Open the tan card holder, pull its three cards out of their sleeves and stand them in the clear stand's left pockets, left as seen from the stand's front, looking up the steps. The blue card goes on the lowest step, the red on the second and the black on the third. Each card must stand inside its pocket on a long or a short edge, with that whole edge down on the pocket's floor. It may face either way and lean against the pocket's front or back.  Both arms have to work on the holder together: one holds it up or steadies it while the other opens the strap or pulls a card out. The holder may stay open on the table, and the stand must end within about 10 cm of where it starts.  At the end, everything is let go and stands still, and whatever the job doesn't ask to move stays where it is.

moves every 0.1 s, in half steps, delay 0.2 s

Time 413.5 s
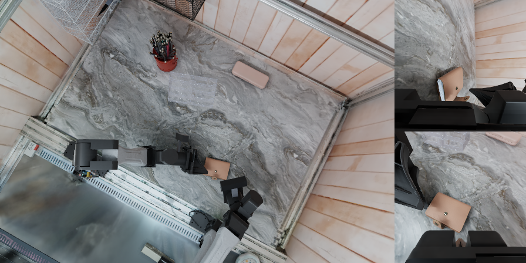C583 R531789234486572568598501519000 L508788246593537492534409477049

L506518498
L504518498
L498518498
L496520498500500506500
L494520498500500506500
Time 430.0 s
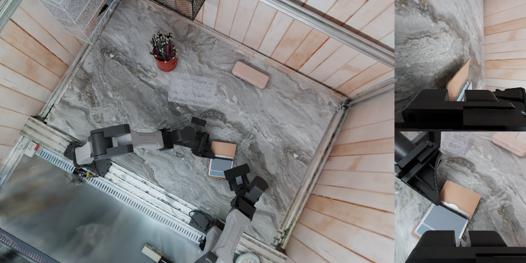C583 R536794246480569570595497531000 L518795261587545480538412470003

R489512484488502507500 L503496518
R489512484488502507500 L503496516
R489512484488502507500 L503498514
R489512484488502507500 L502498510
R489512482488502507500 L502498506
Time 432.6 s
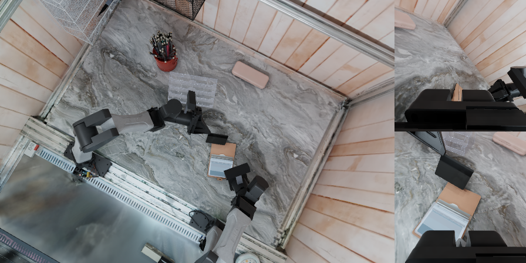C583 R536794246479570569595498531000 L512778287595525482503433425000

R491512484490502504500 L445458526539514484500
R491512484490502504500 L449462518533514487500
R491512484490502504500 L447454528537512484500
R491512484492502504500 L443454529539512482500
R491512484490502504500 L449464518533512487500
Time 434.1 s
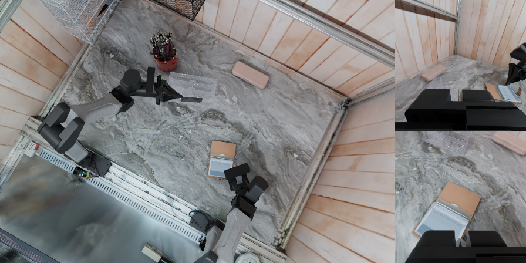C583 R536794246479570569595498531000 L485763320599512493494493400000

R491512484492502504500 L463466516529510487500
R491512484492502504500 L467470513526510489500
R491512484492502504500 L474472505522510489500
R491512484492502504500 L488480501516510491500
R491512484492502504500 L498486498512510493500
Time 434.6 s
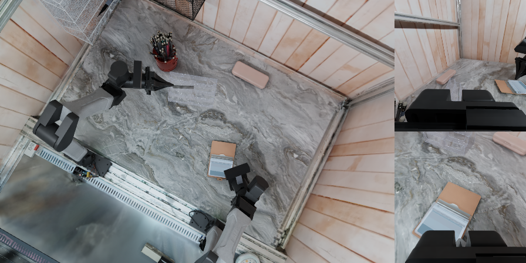C583 R536794246479570569595498531000 L476760331600507497496509401000

R491512484490502504500 L502492498508508496500
R491512484490502504500 L502496502506508496500
R491512484492502504500 L502498504506508496500
R491512484492502504500 L504496504506508496500
R491512484492502504500 L504494504506506496500
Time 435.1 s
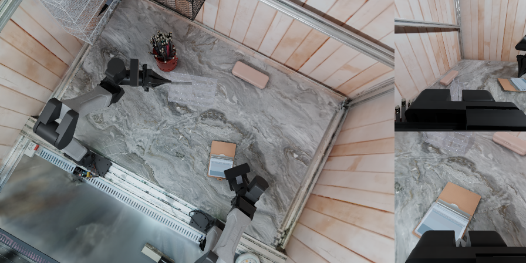C583 R536794246479570569595498531000 L475759333600506496495513401000

R491512484492502504500 L504492502504506496500
R491512484490502504500 L504490496504508496500
R491512484492502504500 L504490492504508498500
R491512484492502504500 L503490488504508498500
R491512484492502504500 L505492486504508498500
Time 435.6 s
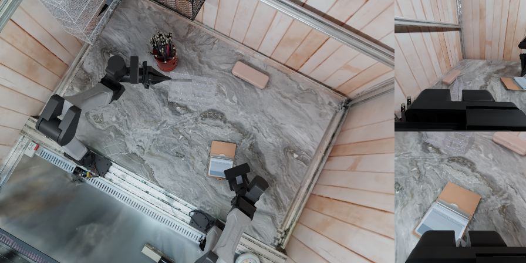C583 R536794246479570569595498531000 L475760337600506497496514401000

R491512484490502504500 L503494486502508498500
R491512484492502504500 L503494486502508498500
R491512484492502504500 L503494488502506498500
R491512484490502504500 L504494490
R491512484492502504500 L504494494
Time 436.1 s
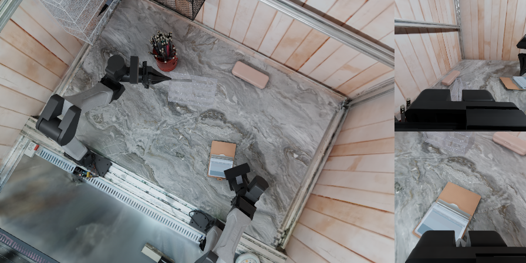C583 R536794246479570569595498531000 L475760336600505495494514401000

R491512484492502504500 L502494496
R491512484492502504500 L500496498
R491512484490502504500
R491512484492502504500
R491512484492502504500
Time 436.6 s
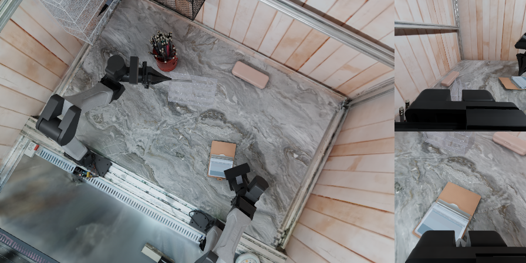C583 R536794246479570569595498531000 L475759336600505494493515401000

R491512484490502504500
R491512484492502504500 L496510502486506501500
R491512484492502504500 L492520506474512503500
R491512484492502504500 L496528510480508501500
R491512484492502504500 L497534516490502500500
R491512484492502504500 L496542508
R491512484492502504500 L498544502
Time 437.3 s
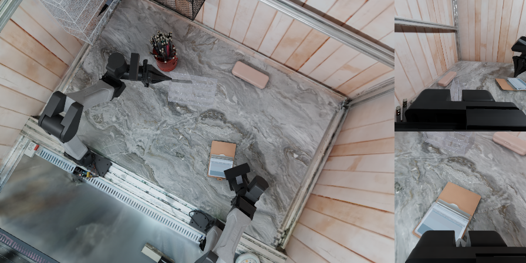C583 R536794246479570569595498531000 L475761336599504490490510401000

R491512484492502504500 L496554498
R491512484492502504500 L494562494494498502500
R491512484492502504500 L494560492492498504500
R491512484490502504500 L494552492490498504500
R491512484490502504500 L494540494492498504500
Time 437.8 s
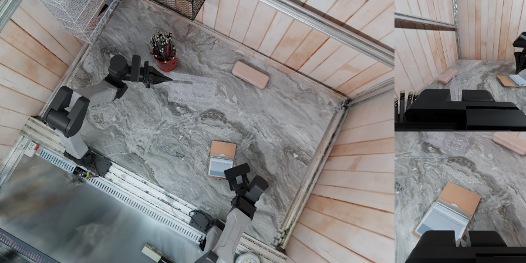C583 R536794246479570569595498531000 L476767337599503490490511401000

R491512484492502504500 L494536494490498504500
R491512484492502504500 L494534492490498504500
R491512484492502504500 L494532490490498504500
R491512484492502504500 L494538490488498509500
R491512484492502504500 L492544492486498511500
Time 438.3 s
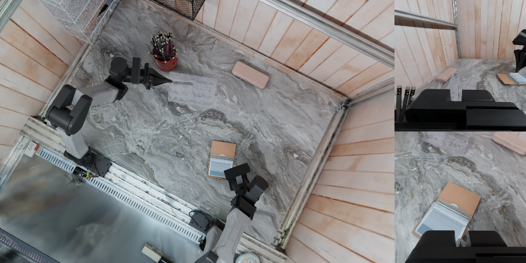C583 R536794246479570569595498531000 L475769336599503490490511401000

R491512484492502504500 L470518489491490516513
R491512484492502504500 L447490484497484522513
R491512484492502504500 L464490458511492520508
R491512484492502504500 L494492444527502513500
R491512484492502504500 L515524439527508511500
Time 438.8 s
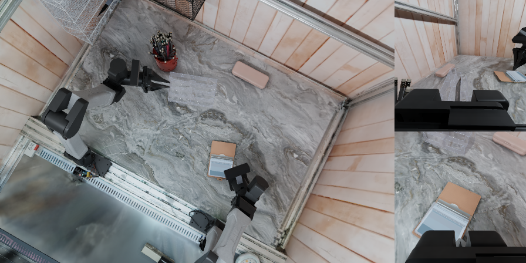C583 R536794246479570569595498531000 L472769333599508492491509401014

R491512484492502504500 L527556425523510515500
R491512484490502504500 L527558423525510515500
R491512484492502504500 L523540437528508511500
R491512484492502504500 L525528439534510506500
R491512484492502504500 L525524441538510506500
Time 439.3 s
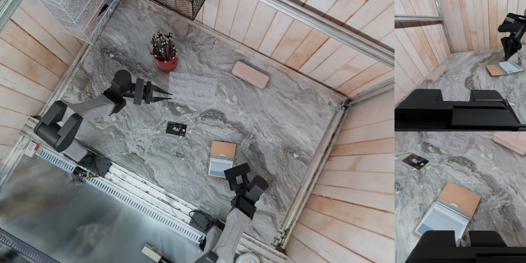C583 R536794246479570569595498531000 L477772318598515484481528406013

R491512484492502504500 L524526443536508506500
R491512484492502504500 L523528439536510508500
R491512484492502504500 L523530439536508508500
R491512484492502504500 L522530445534508508500
R491512484492502504500 L521532441534508508500
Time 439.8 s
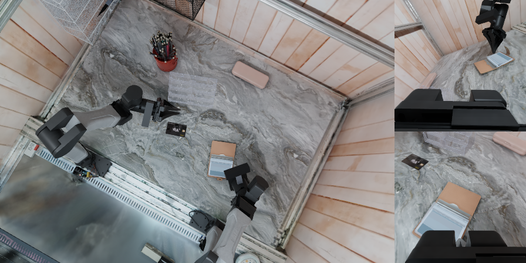C583 R536794246479570569595498531000 L484775304595521477470548417013

R491512484492502504500 L521534441536508510500
R491512484492502504500 L520534445534508510500
R491512484492502504500 L520538443534508510500
R491512484492502504500 L520540443537508512500
R491512484492502504500 L518542451535506512500
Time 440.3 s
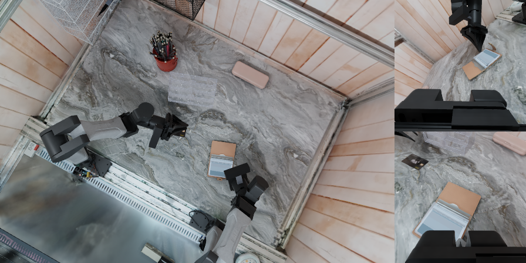C583 R536794246479570569595498531000 L491778288592527471460563434013

R491512484492502504500 L522548445535508514500
R491512484492502504500 L524550447535508514500
R491512484492502504500 L526548453535508514500
R491512484492502504500 L530542449537510512500
R491512484492502504500 L532540449538510510500
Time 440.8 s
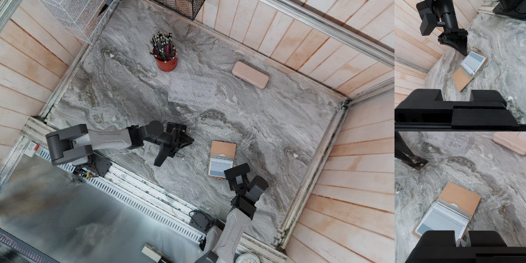C583 R536794246479570569595498531000 L496781275588535468453573451013

R491512484492502504500 L530540453536508510500
R491512484492502504500 L534542458542506506500
R491512484492502504500 L539542468546502502500
R491512484492502504500 L530536489540498502500
R491512484492502504500 L528536501542494496500
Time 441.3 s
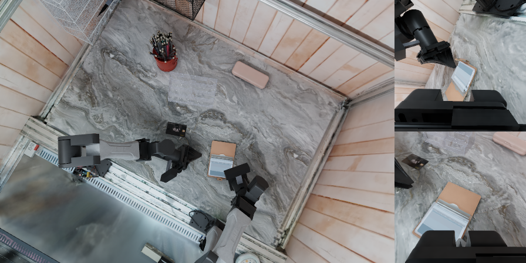C583 R536794246479570569595498531000 L505786260584544468448582476013

R491512484492502504500 L530532511544492490500
R491512484490502504500 L529528517538492490500
R491512484492502504500 L521522513536494494500
R491512484492502504500 L516510509534496495500
R491512484492502504500 L520500507534496495500
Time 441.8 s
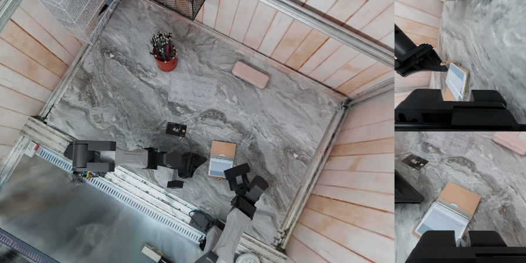C583 R536794246479570569595498531000 L509792258585548477449586493013

R491512484492502504500 L520504505534498495500
R491512484492502504500 L514512503522498499500
R491512484492502504500 L512518501510498502500
R491512484492502504500 L510518502506498502500
R491512484492502504500 L512516501
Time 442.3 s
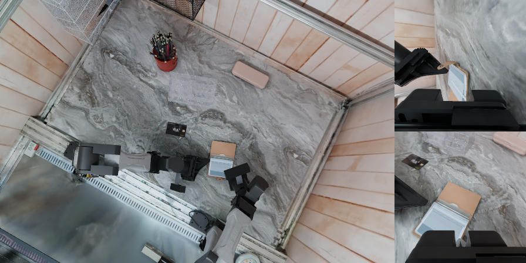C583 R536794246479570569595498531000 L512792257586548483453588507013

R491512484492502504500 L510514502
R491512484492502504500 L512514501
R491512484492502504500 L512514501
R491512484492502504500 L512514501
R491512484492502504500 L506516502
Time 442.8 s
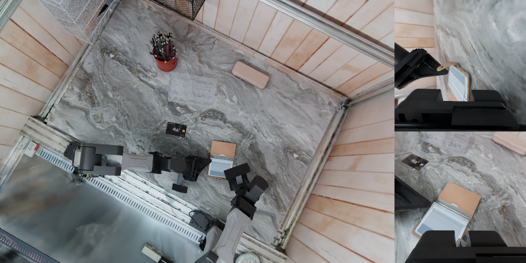C583 R536794246479570569595498531000 L514792257587547483454588507013

R491512484492502504500 L502518502
R491512484490502504500 L498520504
R491512484492502504500 L498520504
R491512484492502504500 L498520504
R491512484492502504500 L498518504
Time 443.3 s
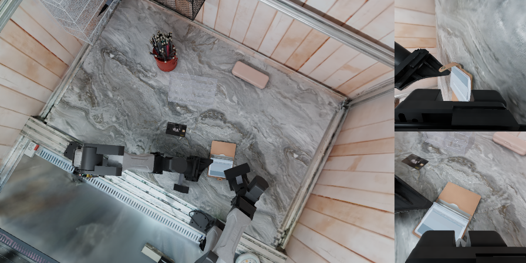C583 R536794246479570569595498531000 L515792257587546484454589507013

R491512484492502504500 L498516502
R491512484492502504500 L496514502
R491512484492502504500 L494514502
R491512484490502504500 L494514502
R491512484492502504500 L494514502
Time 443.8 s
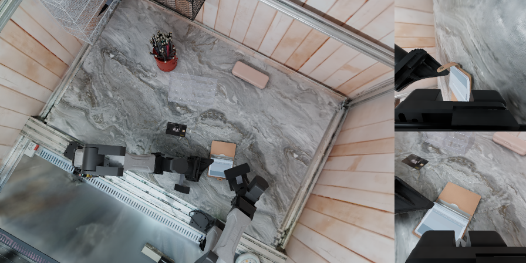C583 R536794246479570569595498531000 L516792257587546485454589508013

R491512484492502504500 L494512502
R491512484492502504500 L496504500498500502500
R491512484492502504500 L500494498498500500500
R491512484492502504500 L494492498
R491512484492502504500 L490492500
R491512484492502504500 L484492503
R491512484492502504500 L478494503
R491512484492502504500 L478494501
R491512484492502504500 L478498499498500502500
R491512484492502504500 L480502499498500506500
R491512484490502504500 L482506501498500506500
R491512484492502504500 L482508501498500506500
